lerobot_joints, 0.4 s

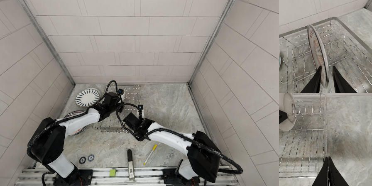R joints 53 90 59 -32 34 46, 293 -76 115, 67 -4 -74, -4 -100 1, 2. L joints -31 101 66 -3 -6 -1, 428 58 130, 71 -32 -62, -45 -89 -6, 26. Camera -52 -61 806, 65 -1 -76, -1 -100 1
{"right_j1.pos": 52.7, "right_j2.pos": 90.1, "right_j3.pos": 59.4, "right_j4.pos": -32.0, "right_j5.pos": 34.0, "right_j6.pos": 46.4, "right_grip.pos": 2, "left_j1.pos": -30.7, "left_j2.pos": 100.9, "left_j3.pos": 65.5, "left_j4.pos": -3.1, "left_j5.pos": -5.9, "left_j6.pos": -0.5, "left_grip.pos": 29}

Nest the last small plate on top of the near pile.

{"right_j1.pos": 52.7, "right_j2.pos": 90.1, "right_j3.pos": 59.4, "right_j4.pos": -32.0, "right_j5.pos": 34.0, "right_j6.pos": 46.4, "right_grip.pos": 0, "left_j1.pos": -30.3, "left_j2.pos": 100.5, "left_j3.pos": 65.3, "left_j4.pos": -2.9, "left_j5.pos": -5.5, "left_j6.pos": -0.7, "left_grip.pos": 0}
